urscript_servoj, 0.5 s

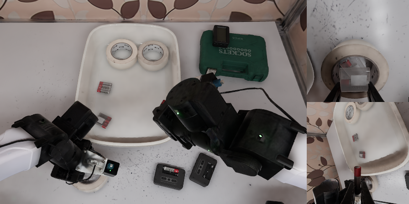R joints 55 71 64 -39 12 86, 232 -40 238, 56 44 -70, -37 -62 -69, 8. L joints -37 79 43 -51 5 68, 165 160 52, -2 -11 -99, -96 27 -1, 41. Camera 0 2 729, 47 -5 -88, -4 -100 4
servoj([0.9604, 1.2408, 1.1195, -0.6797, 0.2110, 1.5075]) # right
rq_move(232) # right
servoj([-0.6509, 1.3863, 0.7560, -0.8865, 0.0885, 1.1920]) # left
rq_move(141) # left

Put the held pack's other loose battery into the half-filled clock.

rq_move(255) # right
servoj([-0.6460, 1.4027, 0.7548, -0.8818, 0.0868, 1.1904]) # left
rq_move(177) # left
